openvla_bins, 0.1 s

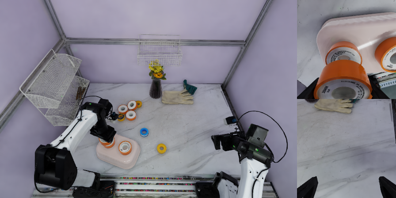R 371 186 748, -11 -7 99, 99 -12 10, 95. L -228 207 796, -2 67 74, 90 33 -28, 67. Camera 880, 0 -65 -76

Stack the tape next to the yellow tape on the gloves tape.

128 128 128 128 128 128 255 128 130 130 128 128 128 150
